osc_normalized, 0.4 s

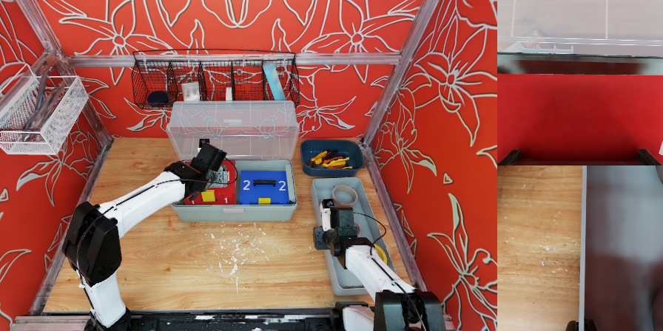R 279 -296 41, 58 3 -81, 7 -100 0, 2. L 431 81 165, 69 3 -73, 4 -100 0, 80. Camera -132 -56 877, 64 1 -76, 0 -100 -1

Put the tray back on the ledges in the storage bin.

[0.002, 0.000, -0.002, 0.000, 0.000, 0.000, 1.00, 0.003, 0.008, -0.161, -0.001, 0.002, 0.005, -0.40]
